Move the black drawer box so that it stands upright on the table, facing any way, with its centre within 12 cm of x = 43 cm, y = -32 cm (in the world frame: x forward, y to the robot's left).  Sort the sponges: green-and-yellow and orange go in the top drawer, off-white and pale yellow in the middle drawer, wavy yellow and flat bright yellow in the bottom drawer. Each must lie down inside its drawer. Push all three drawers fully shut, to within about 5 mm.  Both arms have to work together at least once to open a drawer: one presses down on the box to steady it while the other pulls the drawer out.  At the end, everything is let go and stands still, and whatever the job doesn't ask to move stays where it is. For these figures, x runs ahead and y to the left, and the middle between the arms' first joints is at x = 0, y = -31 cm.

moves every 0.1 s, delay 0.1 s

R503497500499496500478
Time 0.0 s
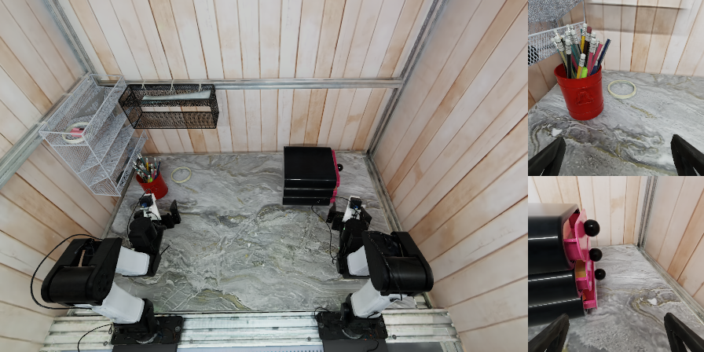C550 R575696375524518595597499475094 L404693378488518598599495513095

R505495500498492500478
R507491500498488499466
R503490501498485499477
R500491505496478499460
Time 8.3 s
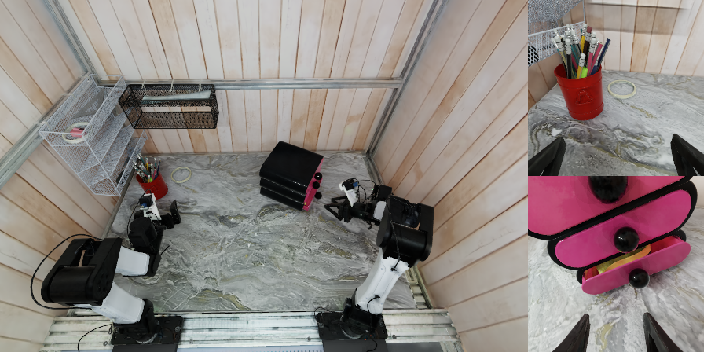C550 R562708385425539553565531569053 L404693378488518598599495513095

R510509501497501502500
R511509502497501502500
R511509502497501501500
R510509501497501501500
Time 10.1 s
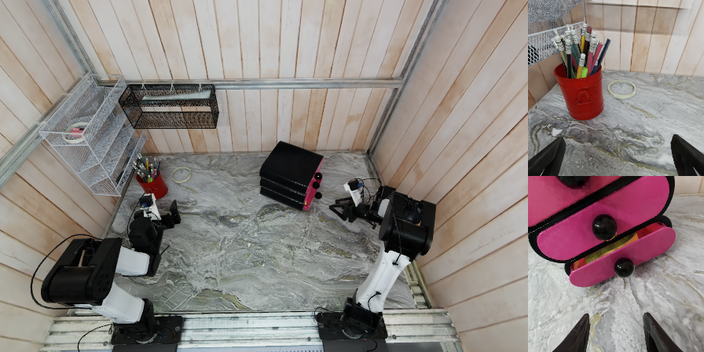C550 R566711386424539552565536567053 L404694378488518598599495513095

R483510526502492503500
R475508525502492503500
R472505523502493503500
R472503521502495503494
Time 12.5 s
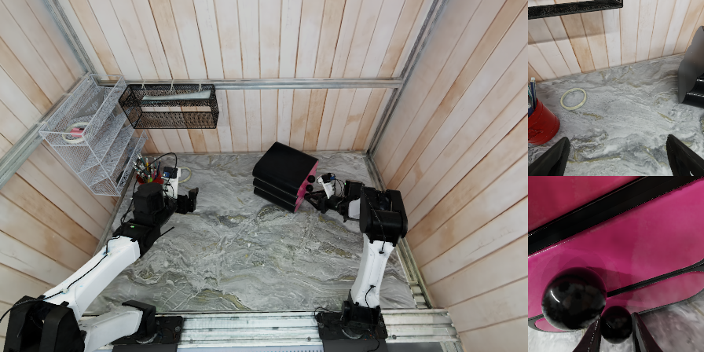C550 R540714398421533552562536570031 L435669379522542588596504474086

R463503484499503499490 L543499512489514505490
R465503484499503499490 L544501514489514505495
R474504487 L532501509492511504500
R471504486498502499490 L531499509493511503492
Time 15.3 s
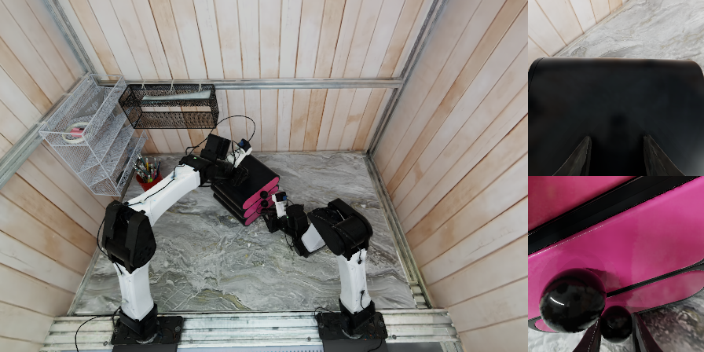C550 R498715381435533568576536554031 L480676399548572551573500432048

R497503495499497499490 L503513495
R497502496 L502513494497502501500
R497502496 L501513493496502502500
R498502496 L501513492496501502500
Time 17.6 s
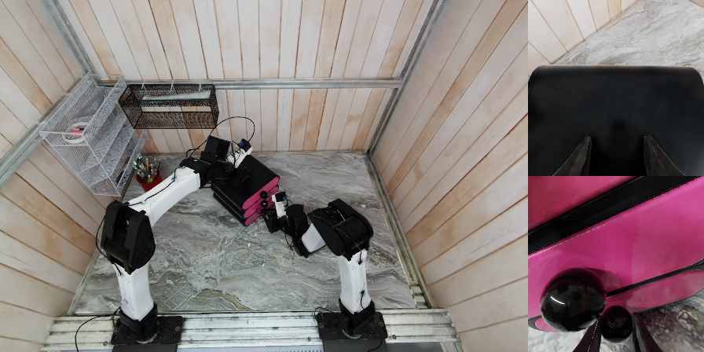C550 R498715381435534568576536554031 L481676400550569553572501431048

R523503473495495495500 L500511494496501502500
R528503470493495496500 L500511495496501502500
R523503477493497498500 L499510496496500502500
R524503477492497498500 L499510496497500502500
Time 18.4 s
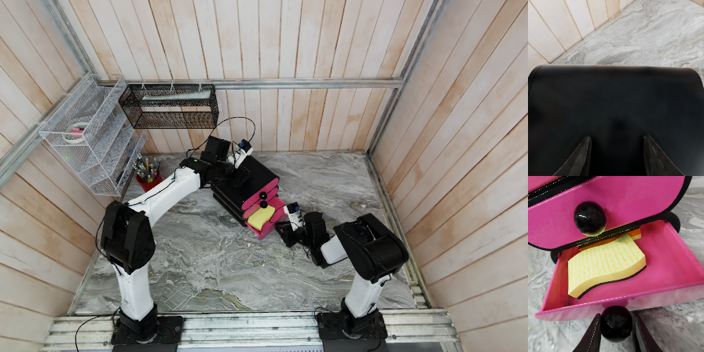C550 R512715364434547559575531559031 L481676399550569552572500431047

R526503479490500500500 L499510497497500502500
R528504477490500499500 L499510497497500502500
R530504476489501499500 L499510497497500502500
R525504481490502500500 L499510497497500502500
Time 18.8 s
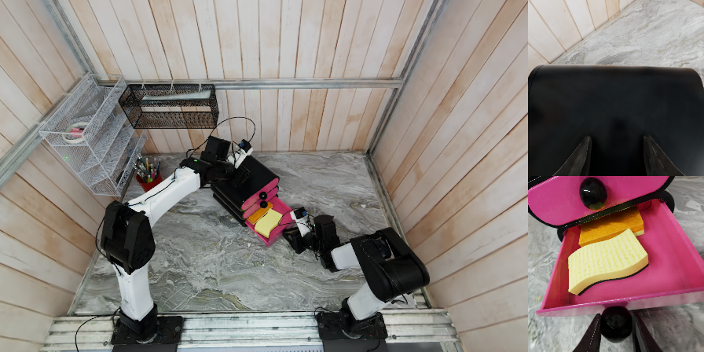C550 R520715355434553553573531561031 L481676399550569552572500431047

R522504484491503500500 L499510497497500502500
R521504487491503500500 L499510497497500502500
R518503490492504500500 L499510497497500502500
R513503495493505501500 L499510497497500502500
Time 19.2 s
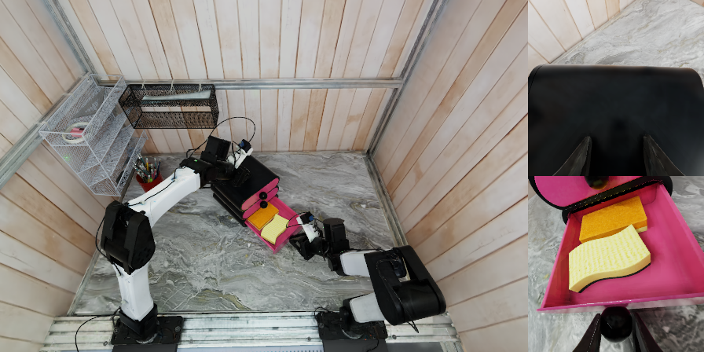C550 R525715350434556549572531562031 L482676399550569552572500430047

R509503500494506502524 L499510497497500502500
R508503503495507502523 L498510498497500502500
R510500510498509501513 L498510499497500502500
R512491525504512500500 L498510499497500502500
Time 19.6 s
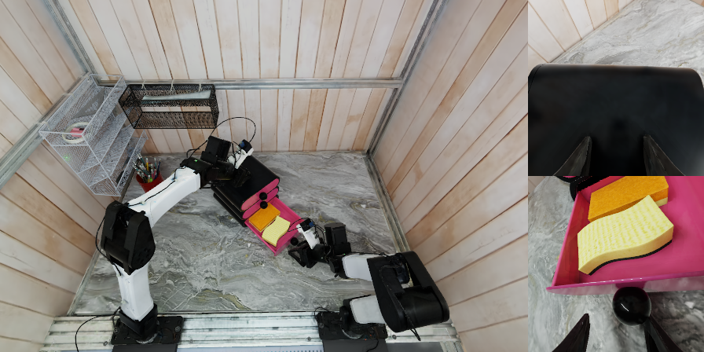C550 R524719342430560539568539562053 L482676399550569552572500430047

R512489529506512499500 L498510498497500502500
R511489527506511499500 L498510498497500502500
R509490524506509499500 L498510499497500502500
R506493516505506499500 L498510499497500502500
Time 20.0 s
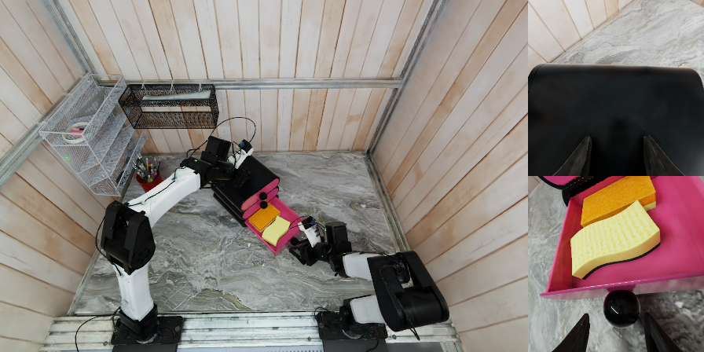C550 R526717347433559545572538558054 L482676399550569552572500430047

R506487507503503499506 L498497499497500502500
R507480499502501499506 L498483499497500502500
R507472495501500500510 L497474489496499503500
R507472489499499500507 L496465481497499502500
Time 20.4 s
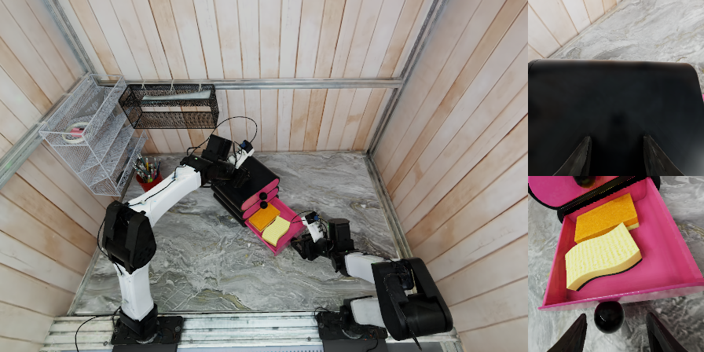C550 R528710350436556552575534556063 L482676395548575546570499429047

R503485487493502498500 L496468473499498501500
R499495487488505497500 L494471467501497501500
R497501489486508497500 L493473463502497500500
R497502493485511497500 L493474464503496500500
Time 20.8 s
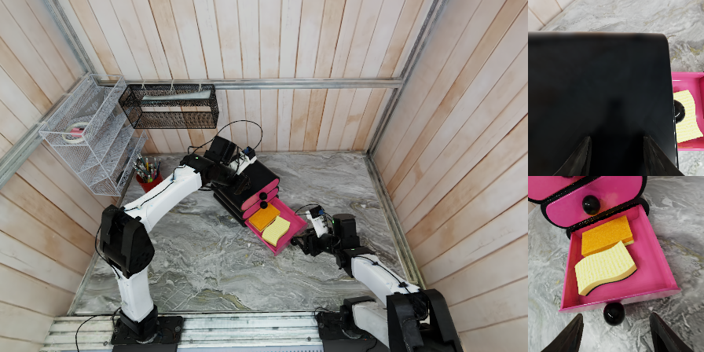C550 R529704350439559553579535551066 L481676382543582538569498427047

R498500496486513496500 L494476468503495499500
R499498498487514496500 L495477470504495499500
R499497499488515496500 L495479470503495499500
R500498500488516496500 L496479470503495499500
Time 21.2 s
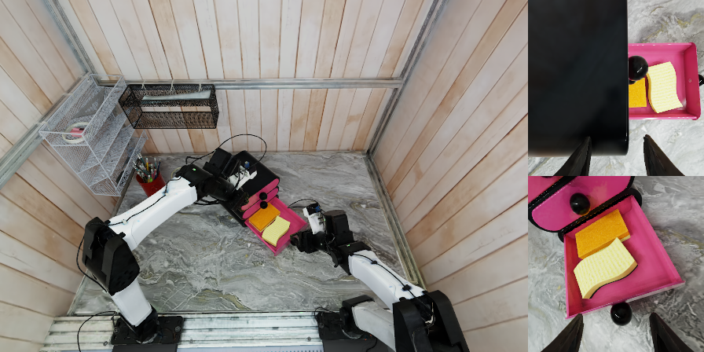C550 R527703350447567553585538537066 L479679366536588530568497426047

R500499500488516496500 L497474474506494497500
R500501502488516496500 L498469476508494496500
R500504501487516495500 L499467476508494495500
R500506501487515495500 L501469478508494495500
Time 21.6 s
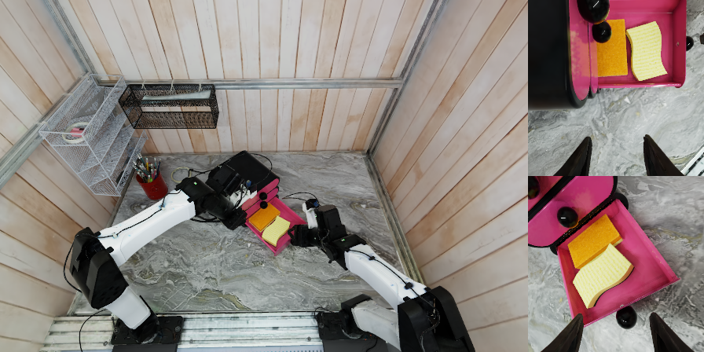C550 R526701352457573553590539520066 L477681350529593524567498426047

R500504501487515495505 L501473477507493495500
R500504501488515495505 L501475476506493495500
R499503501488515495500 L502476476506493495500
R500504500488515495500 L502476476506493494500
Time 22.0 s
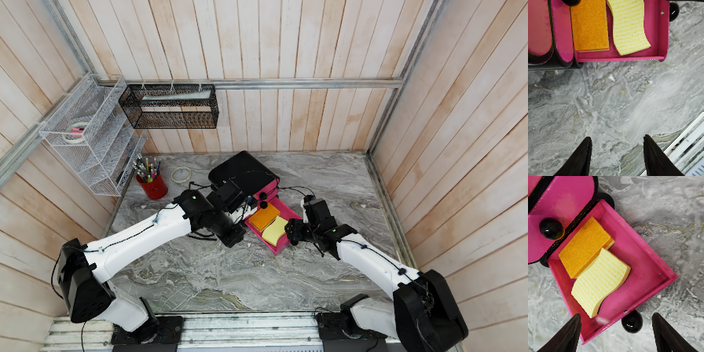C550 R524701355466579551593538503070 L476682336523595520566500425047

R500504500487515495500 L503477476506492494500
R501504499488514494500 L503478478506492494500
R502505496490510495500 L505477491507492492500
R502505496489513494500 L506477505508492490500
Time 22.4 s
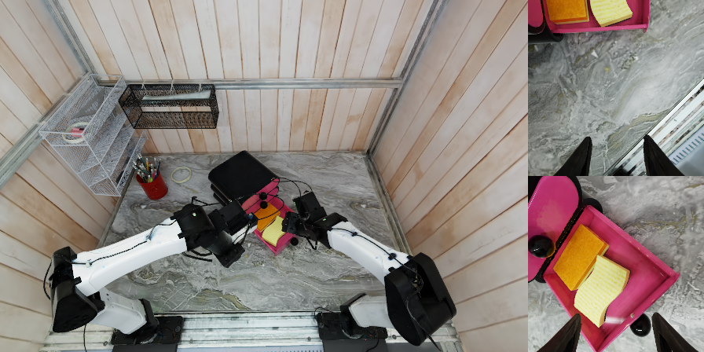C550 R522700358475584548593535487070 L475682322517597517566501425047

R500505498486516493500 L508476514508492488500
R497503501485518493505 L510475517509493488500
R498502501484520493505 L511475517509494487500
R501504497483521492500 L512474518509495487500
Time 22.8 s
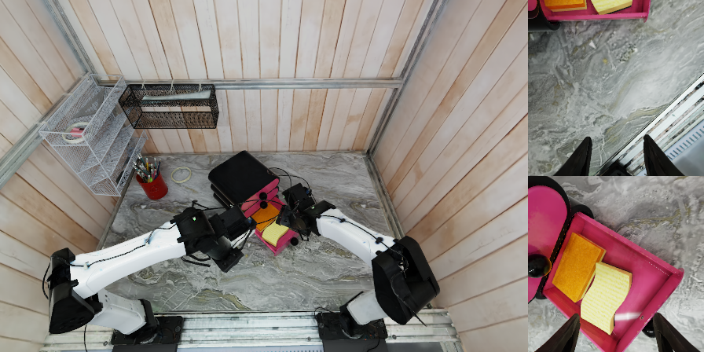C550 R519700362484590541590531468075 L473683322515597516568502427047

R502505495481522491500 L512474518510495487500
R505506491485515492500 L513476516509496488500
R506506489486514492500 L513481515508496490500
R507505487486513492500 L511487512505498493500
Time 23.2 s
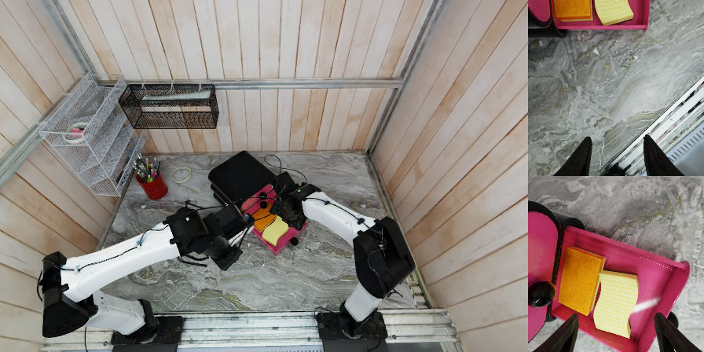C550 R518699364493594532583523449075 L474678324521595522570501429047

R504504491486513492500 L509492509503499495500
R503504491486512492505 L505496505502500497500
R504504490486512492505 L503499501
R504503489485512491500
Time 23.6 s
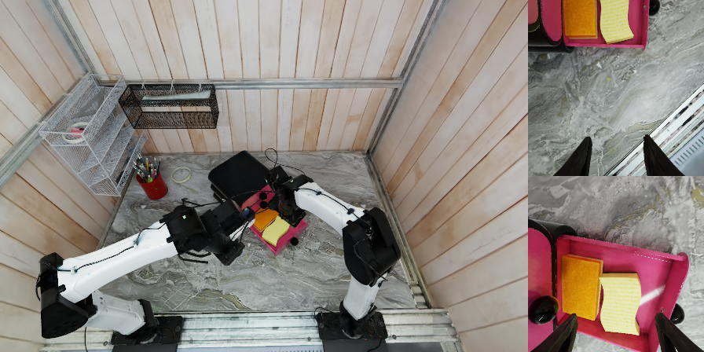C550 R516699367499597524575517436079 L477676326525593526571500430047

R506503487487509492500
R507504484490505493500 L499501498
R509505481492501493500 L499501498
R508504483493500494500 L499501499
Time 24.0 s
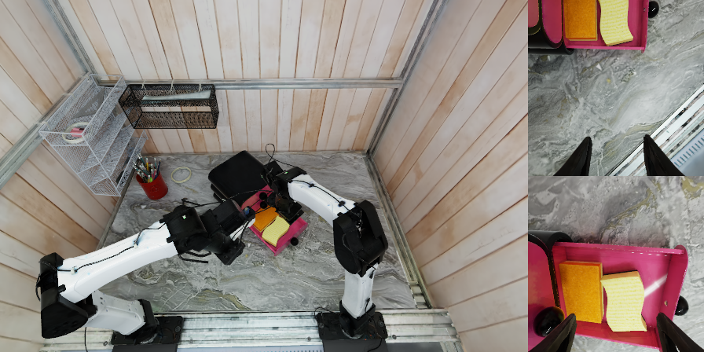C550 R515699368502598519569512429079 L477676326526593526571500430047

R507504485494499494500 L499501499
R506504486495498495500 L499501499
R505503488496498495500 L499501499
R505503492497499496500 L499501499
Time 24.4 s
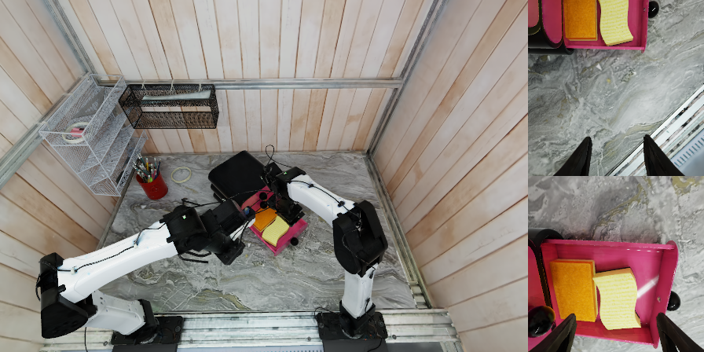C550 R516699365505599516570508429079 L477676326526593526571500430047

R504503495498499497500 L499501499
R503502498 L499501499
R502502499 L499501499
L499501499
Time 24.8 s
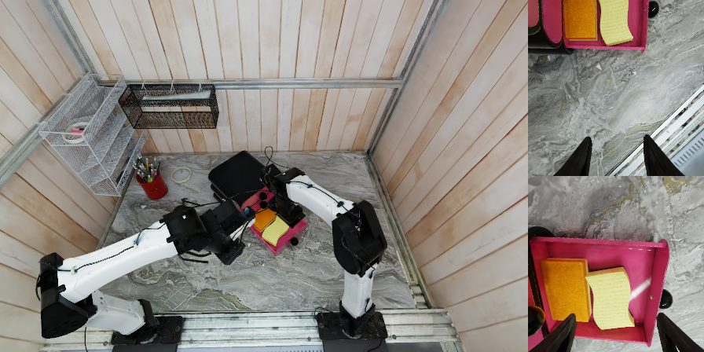C550 R517700364507599514570505429079 L477676326526593526571500430047

L499501499
hold
R488507494501505506494
R476512489502510511494
R473521488503511513495
R472522494505510514500
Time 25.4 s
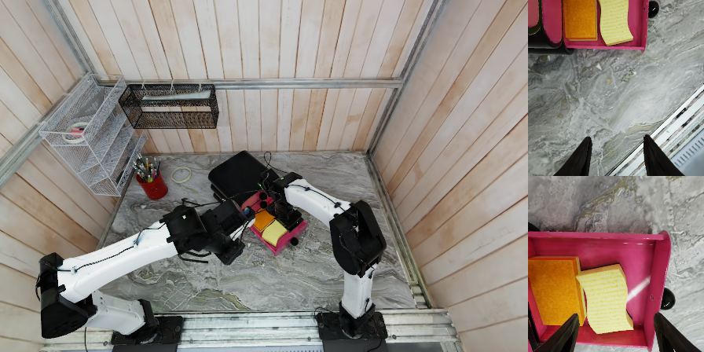C550 R514706360506599511567504426073 L477676326525593526571500430047

R479521503506508512500
R483519509506506511500
R485517510506504509500
R488519508504503507500
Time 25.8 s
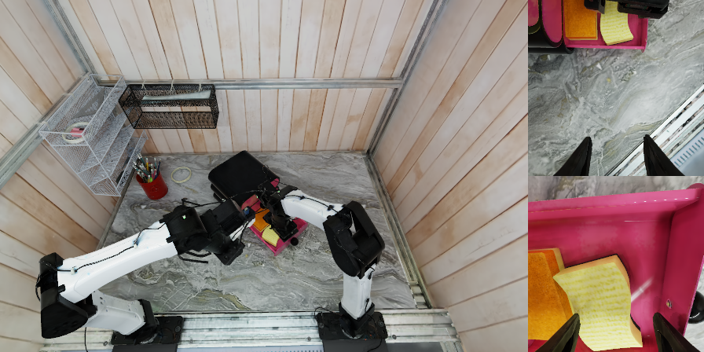C550 R512715359501599514562510422072 L477676326525593526571500430047

R490513507503502506500
R490507506502501505500
R492503503501501504500
R494503502500501503500
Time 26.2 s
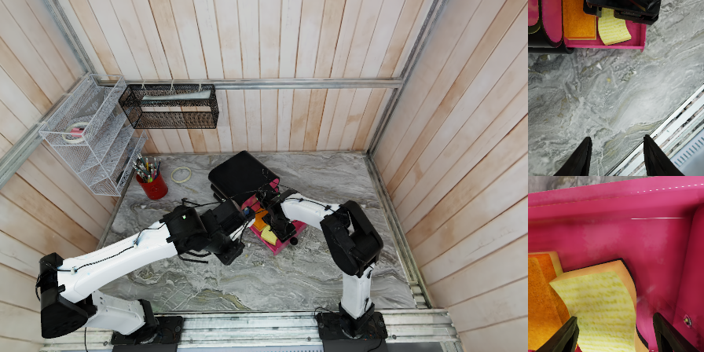C550 R510717360499599517562514422072 L477676326525593526571500430047

R497504498496501500488
R500505494493501497488
R500503494493501497494
R499499496496501499500
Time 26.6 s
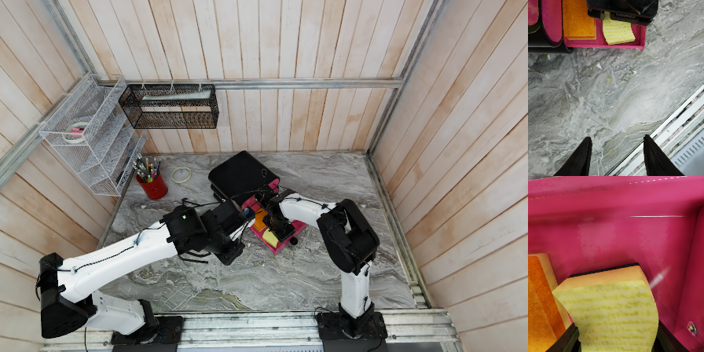C550 R511719360502599513562509422061 L477676326525593526571500430047

R499498496
R499498497
R498498498498501501484
R498498498498501501484
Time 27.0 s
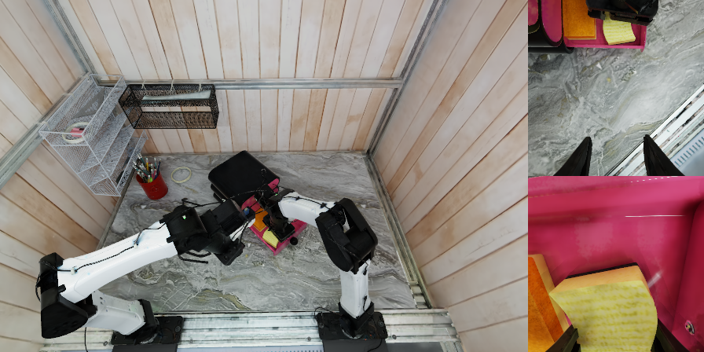C550 R511719359502599511561508421053 L477676326525593526571500430047

R498498499499501501492
R498498500
R498498501
R498498501
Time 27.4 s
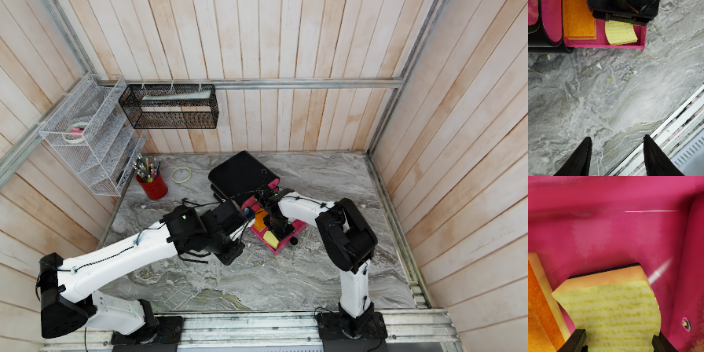C550 R511719358502599510561507421048 L477676326525593526571500430047

R498498502501500501507
R499499502
R499484501
R499469501
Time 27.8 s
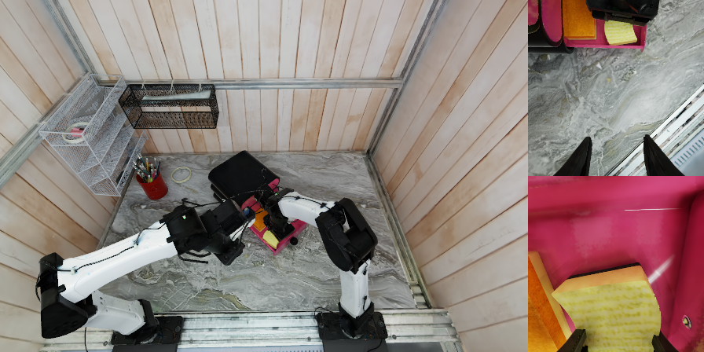C550 R511719358502600510561507421048 L477676326525593526571500430047

R499461501
R505454503
R512451504501499499500
R516453505
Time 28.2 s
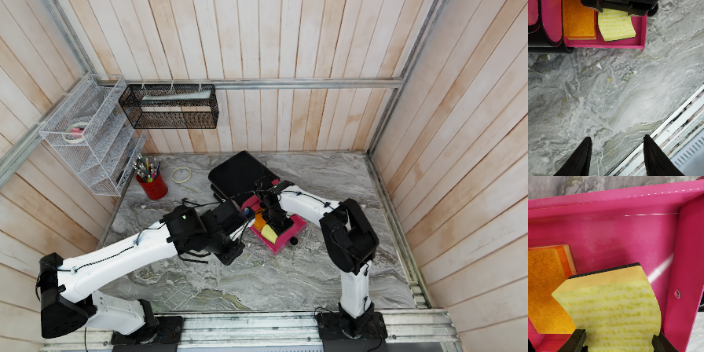C550 R509708360501599510561507421048 L477676326525593526571500430047

R526462511501498497500
R538472516502498496500
R544477521502498495500
R536481518503497495500
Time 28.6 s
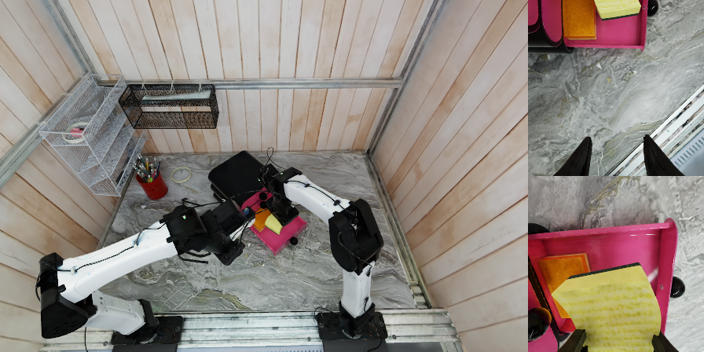C550 R517700365503599510560506420048 L477676326525593526571500430047

R533479521505496496500 L507508509500501503488
R534481522505495495500 L514515519501502506488
R539481526505495495500 L521522527502503508494
R535484523504496495500 L520517527503502506500
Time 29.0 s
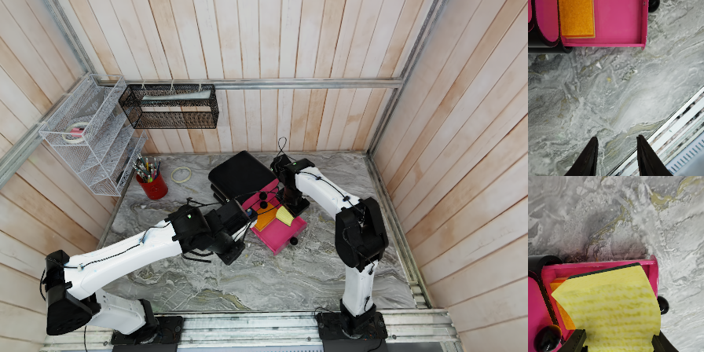C550 R525695372505599513561507421048 L479681328520595523569503428036

R535486523503496494500 L521514530504502505488
R535489523502495493500 L523511532505503504488
R539490526502495493500 L527515537506503505493
R534493520502496494500 L522515530505503505500
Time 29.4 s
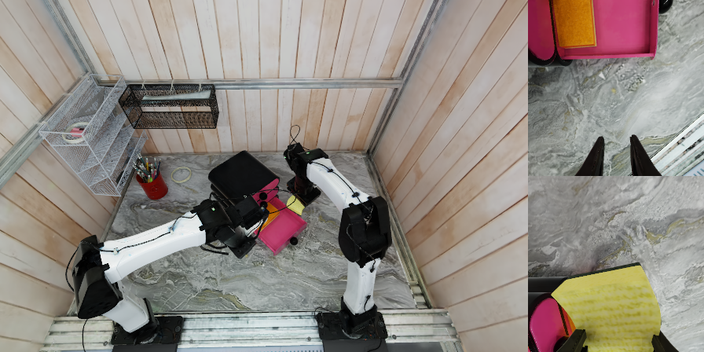C550 R535691380507598517562508422048 L484687335515596524567509426025

R536492521502496493500 L521516530505503506487
R536491522502496493500 L521515532505503506487
R538490527502496493500 L524517536505503506493
R534492522502496494500 L518517531504502506500
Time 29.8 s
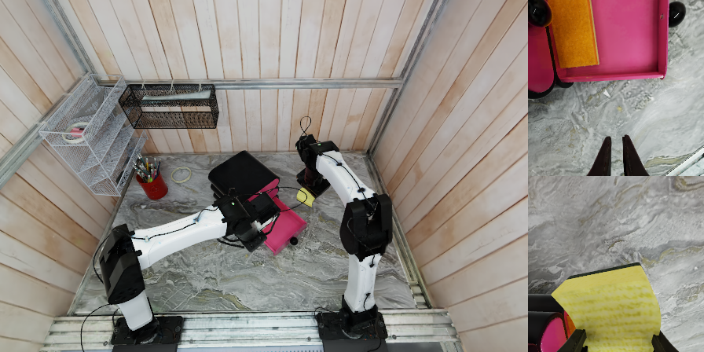C550 R544688387511598519564508423048 L491692343509596526563515424013

R532494518501496494500 L516516527504502506488
R527495514501496495500 L514513523504502505488
R525494515501496495500 L513512522504502505500
R523495513501497495500 L510512520503501505500
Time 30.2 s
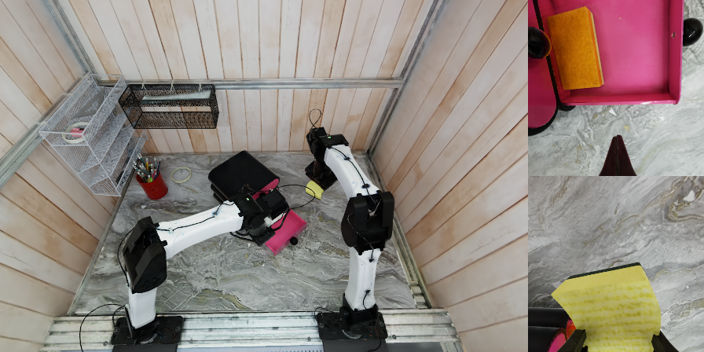C550 R552686392513597520565507425048 L495696349506596529560520422000

R521496512501498495500 L508512518502500505500
R518497509500498496500 L506510515502500504500
R516498508500498496500 L504510513501500504500
R516498507501498496500 L503510511501500504500
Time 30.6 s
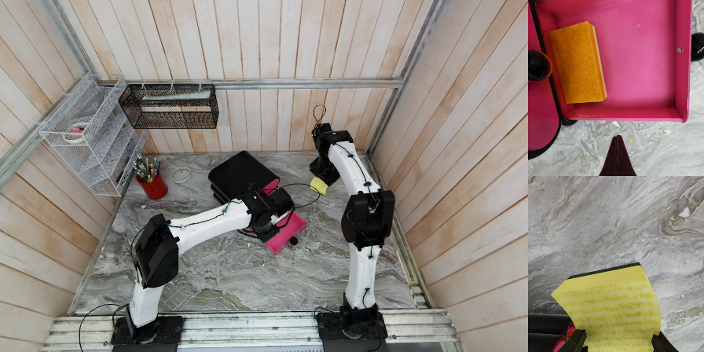C550 R555685395514597521566507425048 L498698352504595530558522422000

R516498507501499496500 L504510512501500504500
R516497508501499496500 L503511512501500504500
R515497508501499497500 L502510510501500504500
R513499506501499497500 L501508508500499504500
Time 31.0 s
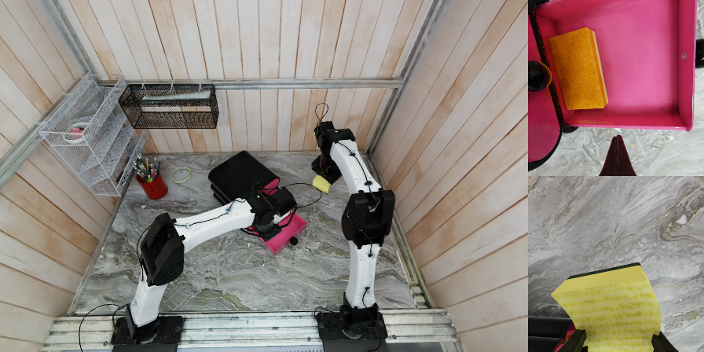C550 R557684397515596522567506426048 L499700354503595531557524421000

R511500503 L500506507500499503500
R509500503 L500506507
R509501503 L498507506
R509501503 L499507505
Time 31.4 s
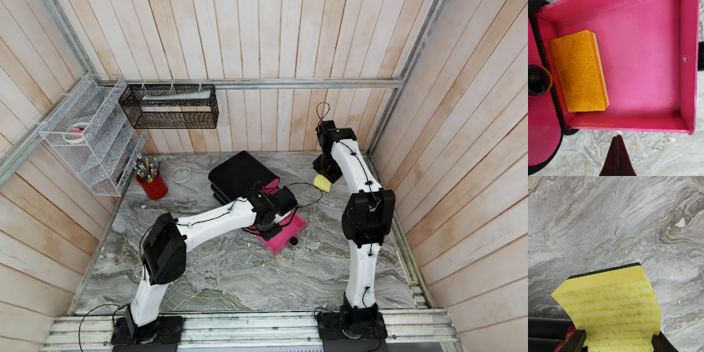C550 R558684397515596522567506426048 L499700355502595531557524421000

R507501503 L499506504
R505501502 L500504503
R502501501
hold
